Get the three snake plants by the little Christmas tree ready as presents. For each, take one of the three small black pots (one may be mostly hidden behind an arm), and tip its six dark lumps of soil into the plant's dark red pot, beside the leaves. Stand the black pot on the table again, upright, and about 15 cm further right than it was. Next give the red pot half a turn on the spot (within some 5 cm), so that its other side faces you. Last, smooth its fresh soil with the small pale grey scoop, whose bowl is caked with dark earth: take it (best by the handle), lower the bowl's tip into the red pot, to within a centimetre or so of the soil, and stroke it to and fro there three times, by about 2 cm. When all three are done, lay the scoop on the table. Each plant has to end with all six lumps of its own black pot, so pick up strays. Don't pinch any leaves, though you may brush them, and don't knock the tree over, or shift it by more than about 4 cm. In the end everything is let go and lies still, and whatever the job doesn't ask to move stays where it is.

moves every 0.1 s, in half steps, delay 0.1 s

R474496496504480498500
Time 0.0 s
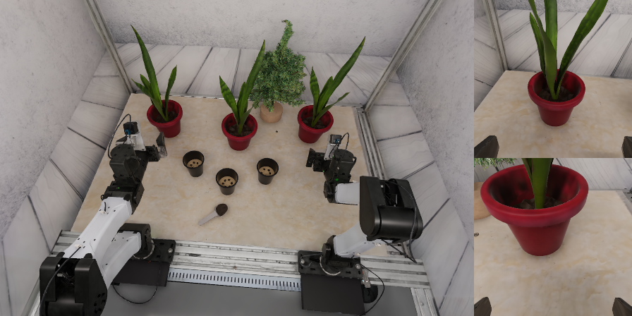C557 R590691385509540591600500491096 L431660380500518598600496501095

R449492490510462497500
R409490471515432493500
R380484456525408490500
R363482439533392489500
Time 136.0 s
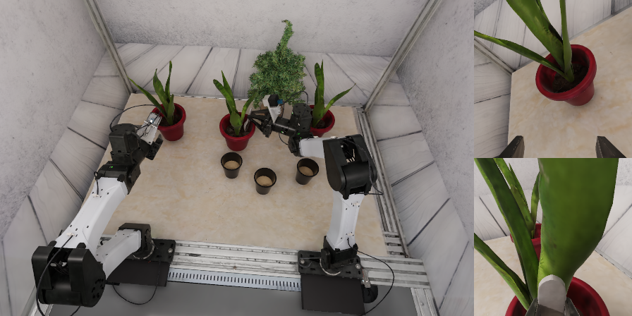C557 R520660406410502544544504590018 L433660382503542590586546475055

R523456488
R509474487
R505478488
R505474490
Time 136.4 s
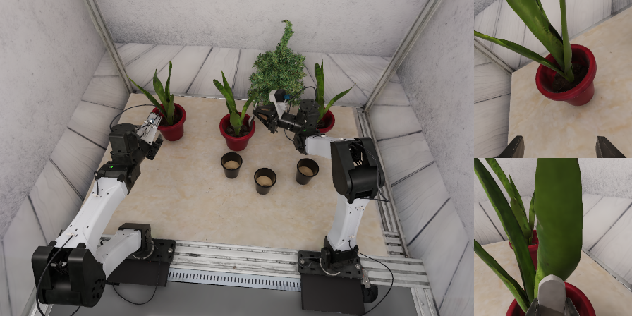C557 R522658406411502545545504589018 L433660382503542590586546475055

R505474490
R505472490
R505474494
R504484498
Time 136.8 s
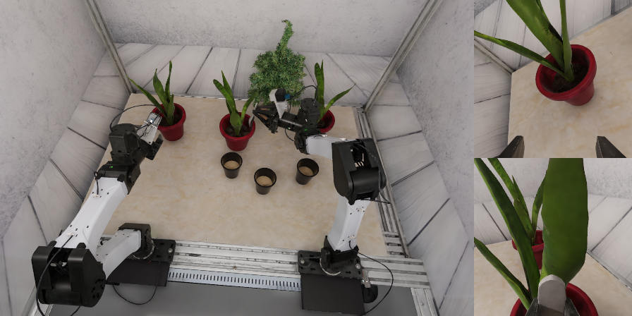C557 R522655405410501544544503590018 L433660382503542590586546475055

hold
R500504502
R500504502
R500504502
R500504502
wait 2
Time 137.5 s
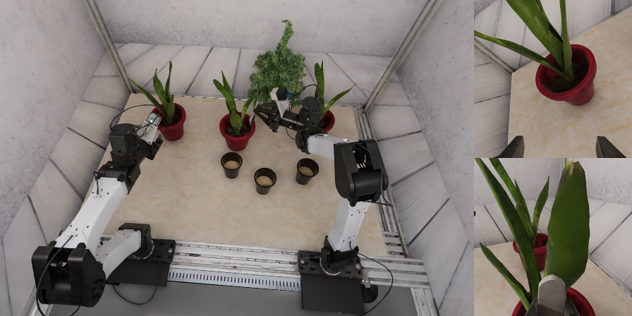C557 R523654404410501543544502590018 L433660382503542590586546475055

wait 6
R509500491
R519496482
R521494464494508500490
R518482448496512500490
R477476440494518498490
R443480446494526498490
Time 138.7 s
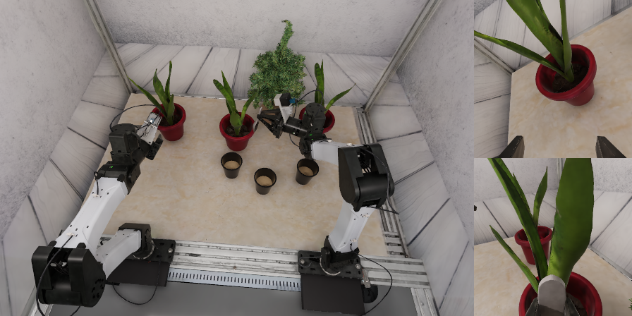C557 R525655397413504549549506587018 L433660382503542590586546475055

R398498454494526496490
R377514462492528495490
R373514490496534496490
R376506510502538496490
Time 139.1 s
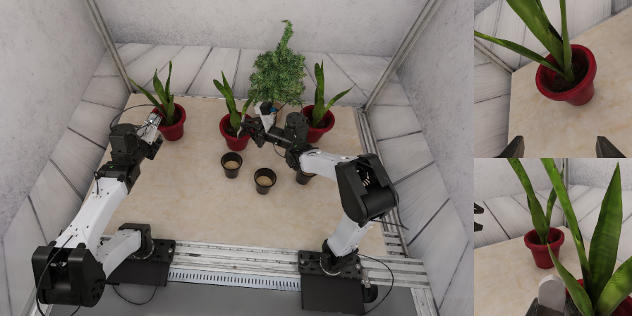C557 R505656388416508553554505584018 L433660382503542590586546475055

R377496540508544499490
R375490562510550501490
R375486566514554505490
R375484564515556509490
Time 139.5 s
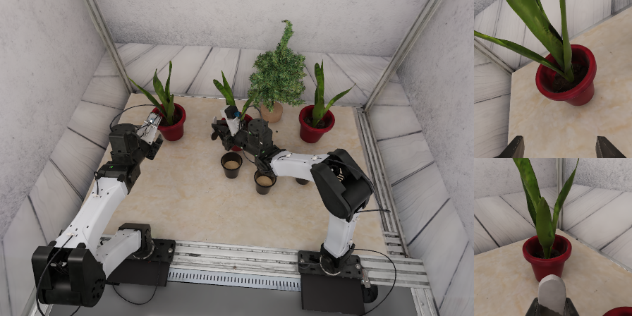C557 R478657392427506568568500573018 L433660382503542590586546475055

R380486550515550511490
R385486539515546513490
R411490521513532511490
R433490509509520509490
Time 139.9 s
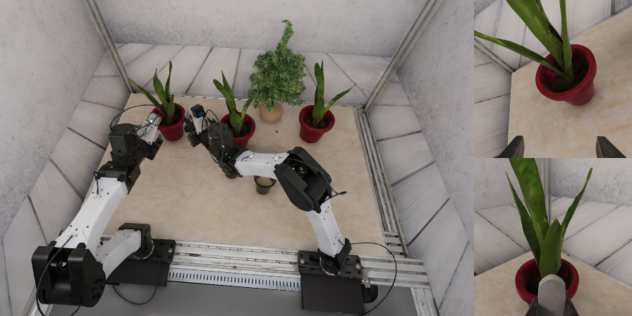C557 R459657396438498579579499562018 L433660382503542590586546475055

R468494505506512505490
R486490505504508506490
R494494504502506504490
R494494504502504504490
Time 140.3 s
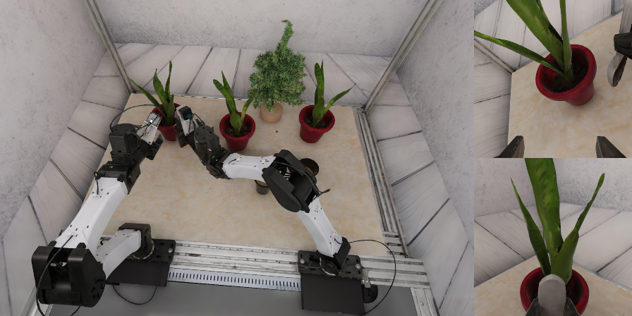C557 R455656396441496581581499559018 L433660382503542590586546475055

R494494502
R492496503
R494498502
R496498502
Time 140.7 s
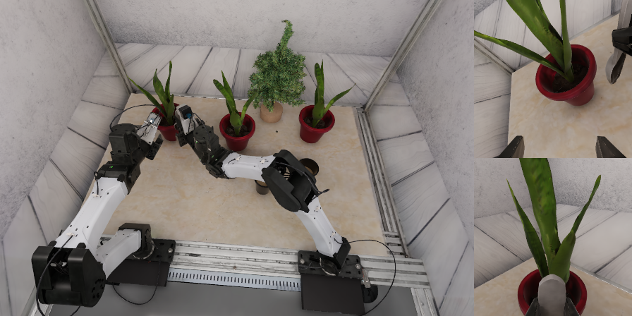C557 R455656397442495582582499558018 L433660382503542590586546475055

hold
R498494498
R498492498
R498494498
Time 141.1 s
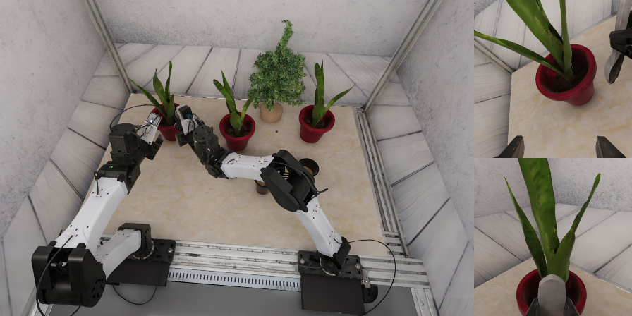C557 R455656397443495582582499557018 L433660382503542590586546475055

hold
hold
hold
hold
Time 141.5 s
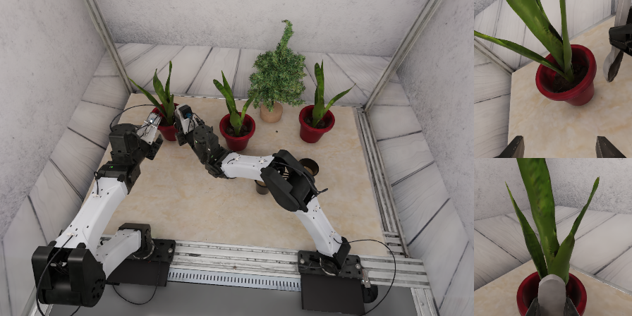C557 R455656397443494582582499557018 L433660382503542590586546475055

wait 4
R489512511498500496490
R478520524495498492490
R460522549493498493490
R450528570493500491490
R454536572496500494490
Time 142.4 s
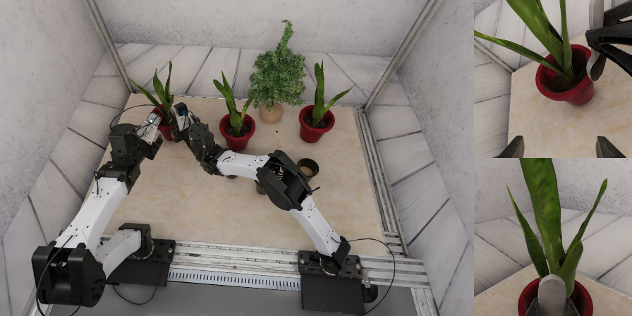C557 R446654404443491581582500558018 L433660382503542590586546475055

R465550567496500494490
R484576553496500494490
R491586543496500494490
R493594535496500494490
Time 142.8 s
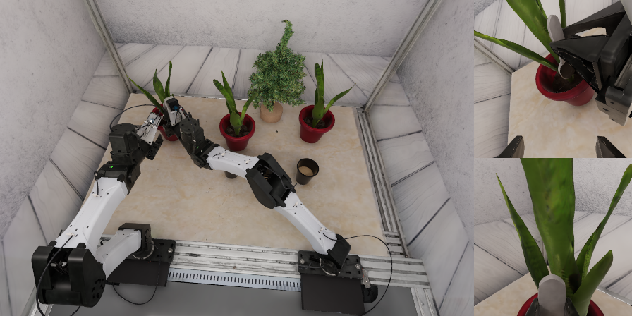C557 R442663410443492582582500557018 L433660382503542590586546475055

R492590531
R494566525498498498490
R500546522
R505514518
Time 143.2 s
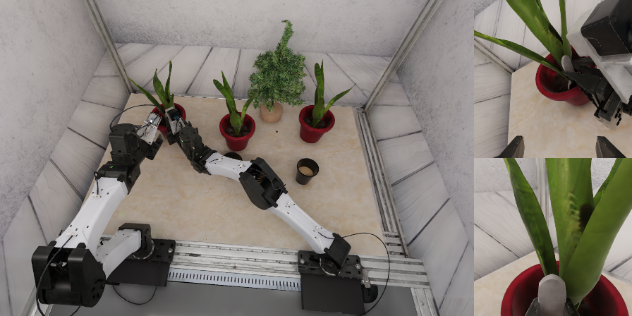C557 R440678413443496582582498557018 L433660382503542590586546475055

R509496515
R509490513
R509492511
R509492511
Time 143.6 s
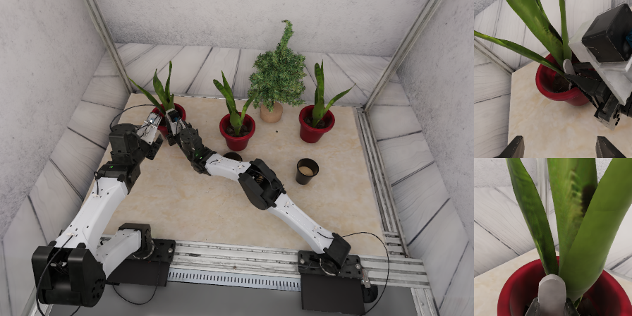C557 R440678413442495582582499558018 L433660382503542590586546475055

R509494511
R509496511
R507496507
R502496502
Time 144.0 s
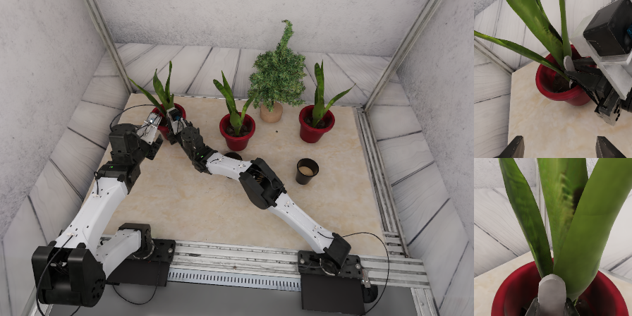C557 R441677415442495582582499558018 L433660382503542590586546475055

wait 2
R517496511
R534494523500500502490
R534500523
R532504522496504496490
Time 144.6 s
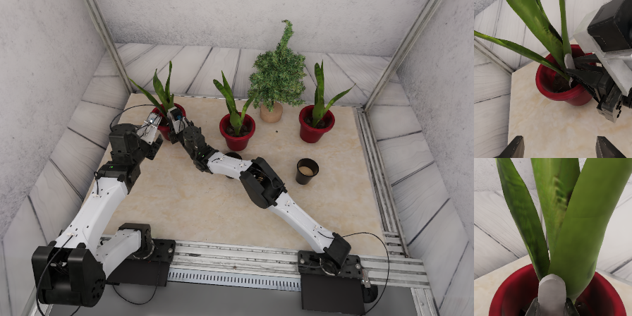C557 R442677415440491579580500561018 L433660382503542590586546475055

R515506511493508493490
R498508500493510491490
R485506491493510491490
R474504482495510492490
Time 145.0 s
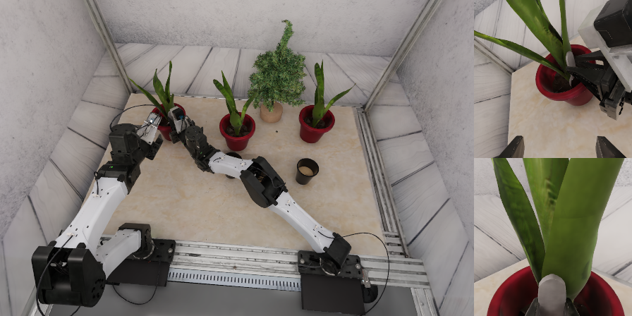C557 R442676416441492580580501559018 L433660382503542590586546475055

R478506482498506494490
R480508482500502496490
R504516500
R525516516500500496490
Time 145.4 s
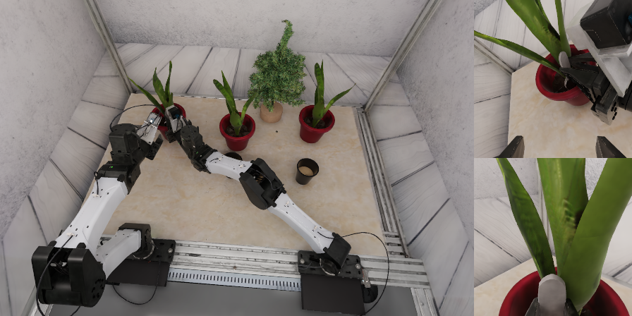C557 R440674414442492581581501559018 L433660382503542590586546475055

R534518523498502494490
R542516529498502494490
R532498522500504496490
R530502520495508492490
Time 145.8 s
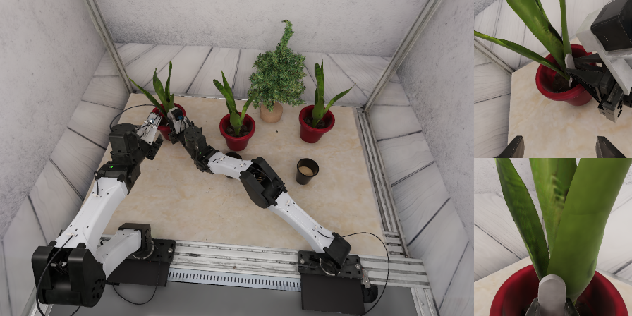C557 R442677415439491579579501561018 L433660382503542590586546475055

R511504509495512490490
R496506496493512491490
R485504489495510490490
R476504482495508492490
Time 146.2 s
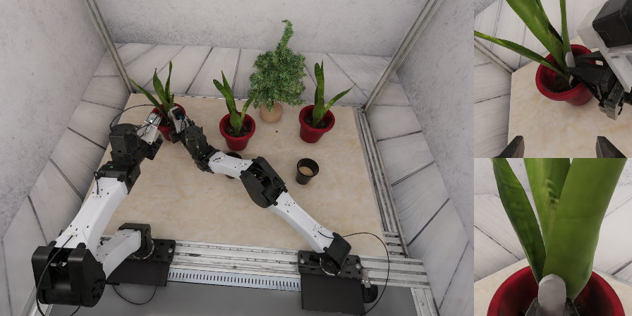C557 R442676416442493581581501558018 L433660382503542590586546475055

R479504484498504494490
R483506485500500496490
R508516501
R528524518498500494490
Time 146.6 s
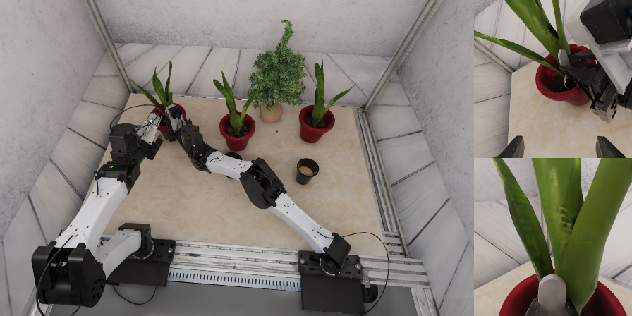C557 R440675415442492581581501559018 L433660382503542590586546475055

R534526521498502494490
R538512525498504494490
R530500520498506494490
R523504516495508492490
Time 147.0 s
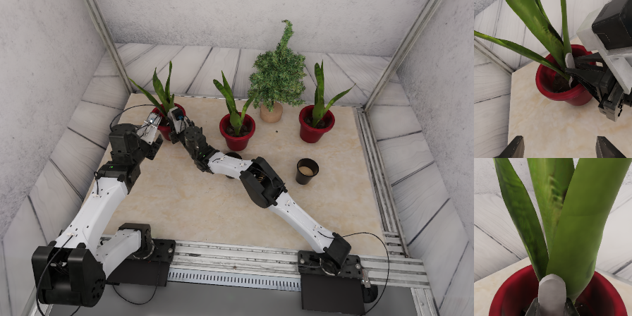C557 R442677415439492579579501561018 L433660382503542590586546475055

R506506505495510490490
R492506495495510490490
R483502489495510492490
R477502484498508494490
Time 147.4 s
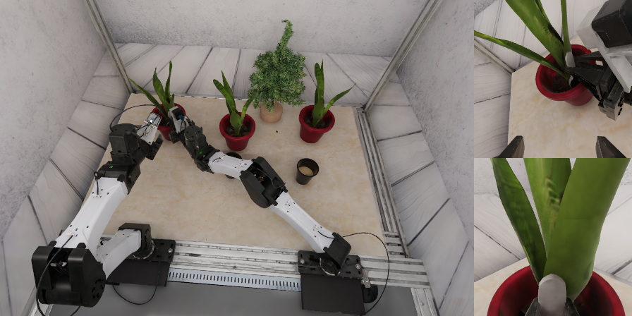C557 R442676416442492581581501559018 L433660382503542590586546475055

R483508483500502494490
R491514489
R515518507
R532518520
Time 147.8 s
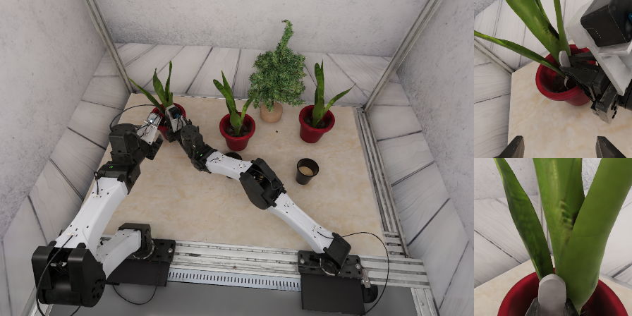C557 R440676415442493581581501559018 L433660382503542590586546475055

R536520521498502494490
R538500523
R528500520498506494490
R519502516495510492490
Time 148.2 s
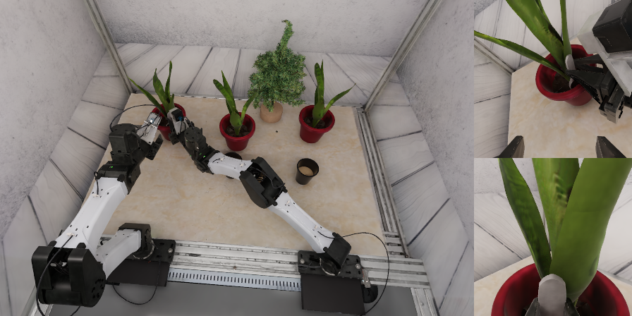C557 R441678415439491579579501561018 L433660382503542590586546475055

R511496509493510491490
R502488504493510491490
R508458499493510491490
R511426493495510492490
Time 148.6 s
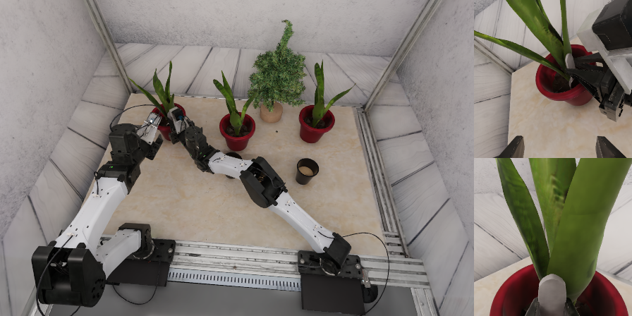C557 R441677415439493579579500561018 L433660382503542590586546475055

R522392478498510494490
R529360466502508498490
R537360457504506502490
R532376449
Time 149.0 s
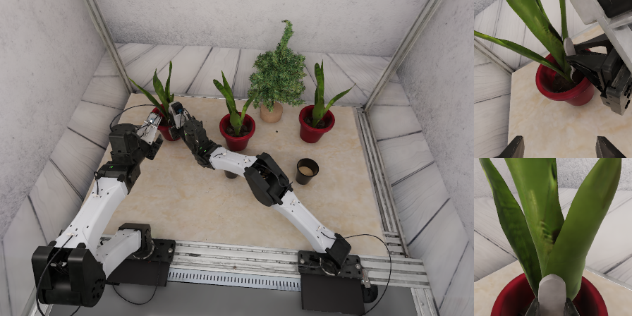C557 R446665414442496582582500558018 L433660382503542590586546475055

R521422458
R508460471
R501484482
R501490486
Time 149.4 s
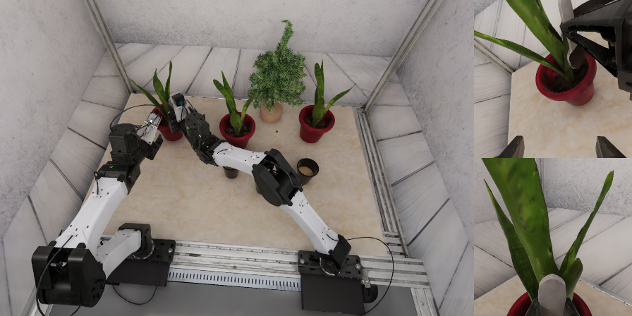C557 R448656410442494582582500558018 L433660382503542590586546475055

R501488486
R501488486
R501484488
R501474490
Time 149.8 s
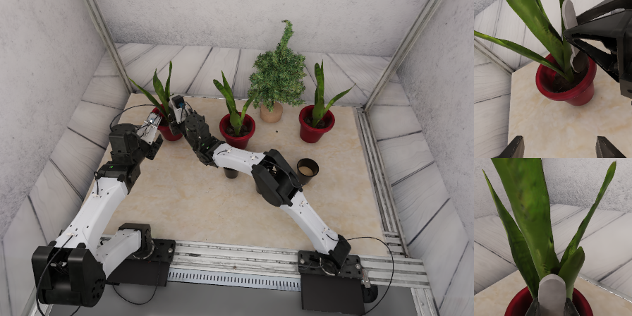C557 R447659409443496582582499557018 L433660382503542590586546475055

R504470494
R504478498
R504494500
R500510502
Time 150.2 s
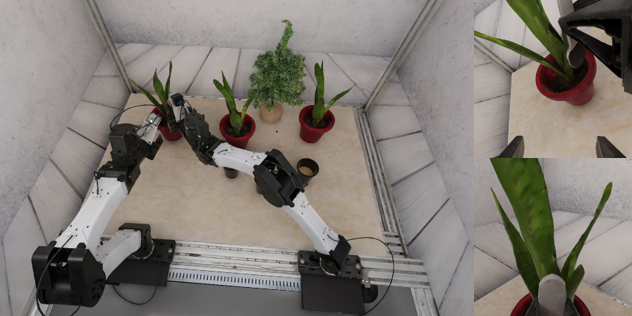C557 R448653408443493582582500557018 L433660382503542590586546475055

R498518502
R498514502
R498512502
R498512502
R498512502
R498512502
R498512502
R498512502
R498510502
R498510502
R498510502
R498510502
R498508502
R505504492
R512500479
R530516447491494489490
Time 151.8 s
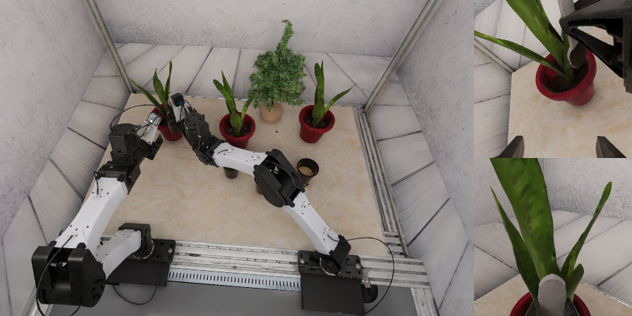C557 R448657408443496582582499557018 L433660382503542590586546475055

R544504418484488481490
R561490383477480466490
R569484366470472452490
R582506351470466430490
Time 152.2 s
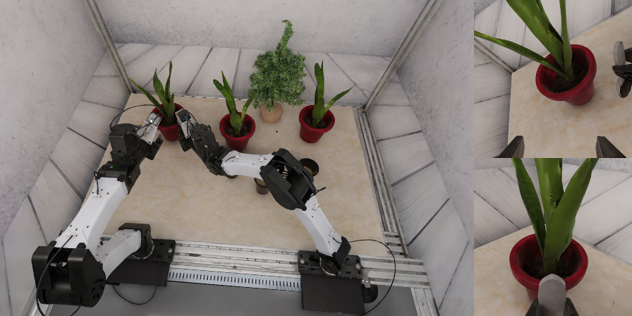C557 R460667391440525576576489564018 L433660382503542590586546475055

R592546346470462408490
R598578342477454388490
R603594337484444373490
R605594339493432368490
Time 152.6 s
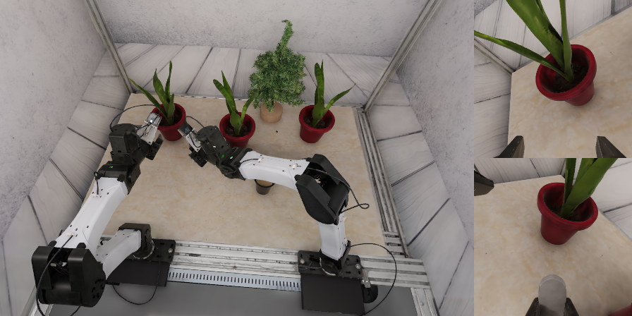C557 R472675370448561559548464580018 L433660382503542590586546475055

R608588343497420366490
R609590359498410372490
R610588375496404376490
R606584397491396384490
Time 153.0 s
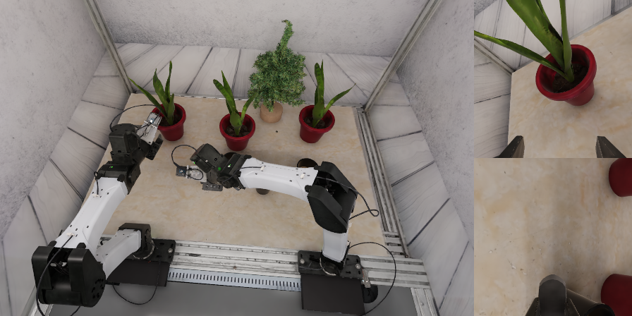C557 R485689348473588539483455588018 L433660382503542590586546475055

R601586412483392389490
R591592430476398402490
R587594439473404410490
R569578454475426434490
